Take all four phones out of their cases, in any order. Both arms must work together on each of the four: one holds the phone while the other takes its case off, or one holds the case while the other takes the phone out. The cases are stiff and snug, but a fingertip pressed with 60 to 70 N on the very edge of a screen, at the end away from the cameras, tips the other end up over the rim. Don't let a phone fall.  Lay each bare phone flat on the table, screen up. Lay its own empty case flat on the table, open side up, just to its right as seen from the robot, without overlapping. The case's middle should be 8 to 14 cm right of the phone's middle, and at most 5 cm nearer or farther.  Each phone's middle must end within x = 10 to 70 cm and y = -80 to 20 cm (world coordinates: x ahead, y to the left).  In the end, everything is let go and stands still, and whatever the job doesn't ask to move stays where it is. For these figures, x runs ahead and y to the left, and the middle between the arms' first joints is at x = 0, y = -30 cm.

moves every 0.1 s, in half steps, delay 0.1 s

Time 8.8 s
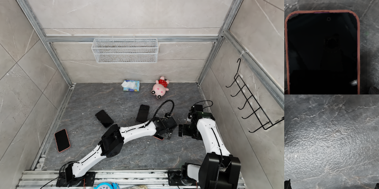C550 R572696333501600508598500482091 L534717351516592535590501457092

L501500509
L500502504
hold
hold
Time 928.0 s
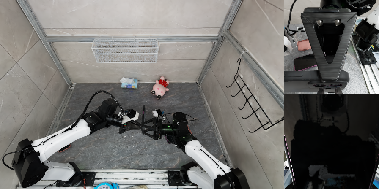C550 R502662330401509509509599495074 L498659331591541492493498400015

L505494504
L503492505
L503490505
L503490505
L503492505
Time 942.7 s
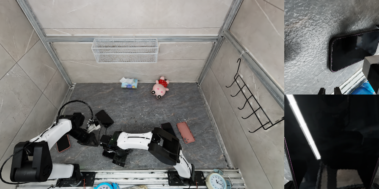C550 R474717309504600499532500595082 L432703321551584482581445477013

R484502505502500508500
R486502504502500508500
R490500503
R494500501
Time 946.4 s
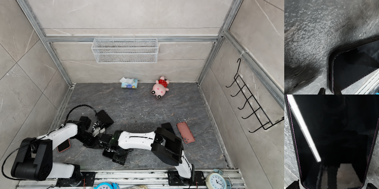C550 R474714309500600500532500595072 L438713320551584483580446475013

L506520487
L503516489
L501512490
L500510488
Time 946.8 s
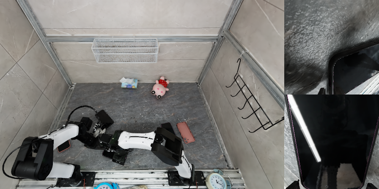C550 R474714309500600500532500595072 L439714320552584483580446475012

L501510486
L501510486
L499508487
L500504493
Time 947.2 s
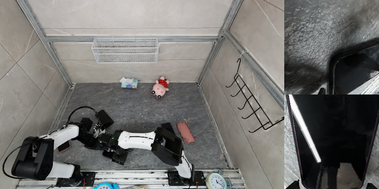C550 R473714310500600500532500595072 L439715318551584482581446477012

R502504499
R502504499
hold
hold
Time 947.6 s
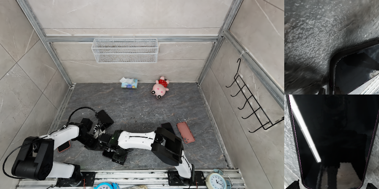C550 R473714310500600500532500595072 L439715318551584482581445477012

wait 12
L505500504
L509500507
L513500511
L513500514
L508502514
L505502516
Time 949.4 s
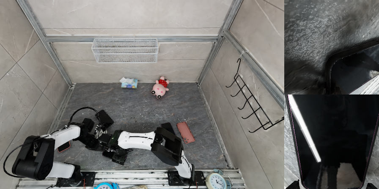C550 R473714310500600500532500595072 L441716318551584480581445477012

L502502515
L503500512
L502500511
L502498511
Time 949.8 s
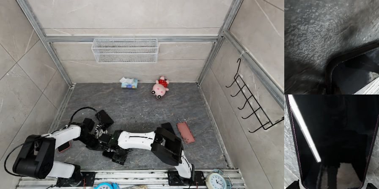C550 R473714310500600500532500595072 L441716318551584481581446477012

L502498511
L501498509
L501498509
L501496509
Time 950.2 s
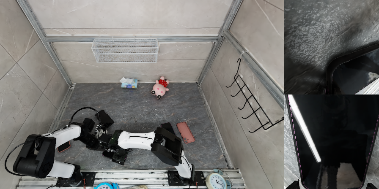C550 R473714310500600500532500595072 L441716318551584481581445478012

L501496509
L500498504
hold
hold
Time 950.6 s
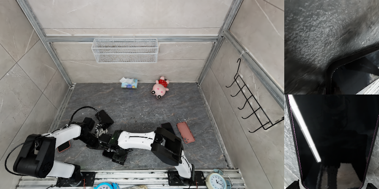C550 R473714310500600500532500595072 L441716320551584482581446477012

hold
L502502496498504501500
L503504494
L503506494
L501504495497504502500
L501508490494504501500
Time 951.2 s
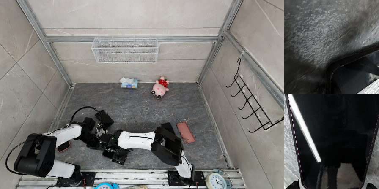C550 R473714310500600500532500595072 L442716319551584481581445477012

L501510486494504501500
L499514478492504502500
L498518469490504503500
L497520471490506503500
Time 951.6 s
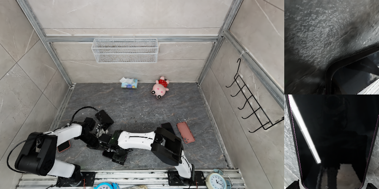C550 R473714310500600500532500595072 L442717319551583479581445478012

L497522474493506504500
L497528479496506505500
L496532481500506507500
L494538482501508509500
L493542488503508510500
L492546491504508511500
L491550493507510512500
L491550493507510512500
L491548493507510512500
L491546493509510511500
L491546493509510511500
L491546493509508511500
L491548493507508512500
L491548493507510512500
L491548493507510512500
L491546493507508512500
R500502500 L491546493509508511500
R500506500 L491546493509510511500
R500510500 L491546493507510512500
R500510500 L491548493507508512500
R502512499499500498500 L491546493507508512500
R502512499 L491546493507508512500
